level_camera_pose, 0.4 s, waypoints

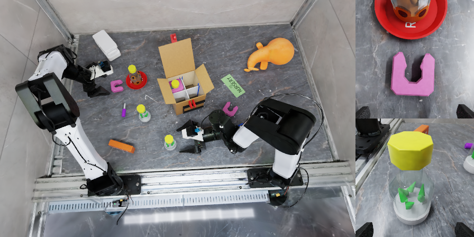R 3 770 180, -93 34 -13, -14 -1 99, 88. L -335 759 434, 50 85 13, 28 -2 -96, 88. Camera 804, -1 94 34, 100 2 0
R501692295407534487486499599088 L416690358550585513528498404088

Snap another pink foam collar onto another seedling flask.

R501693294407534487486500599088 L420687360556582514524500403088
